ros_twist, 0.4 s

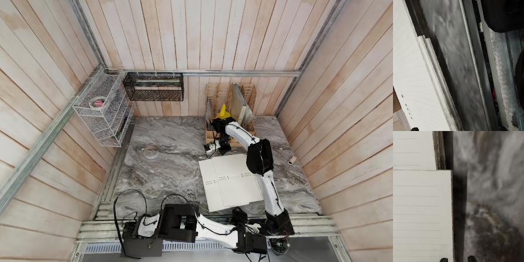R 398 -109 45, -11 -3 -99, 98 15 -11, 17. L 55 -138 39, 70 -24 -67, -63 24 -74, 58. Camera -113 68 884, 63 -2 -77, -2 -100 1

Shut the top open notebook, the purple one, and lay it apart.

right_twist: {linear: {x: -0.001, y: 0.001, z: 0.000}, angular: {x: 0.00, y: 0.00, z: 0.00}}
right_gripper: {position: 0.016}
left_twist: {linear: {x: 0.000, y: 0.000, z: 0.000}, angular: {x: 0.00, y: 0.00, z: 0.00}}
left_gripper: {position: 0.058}
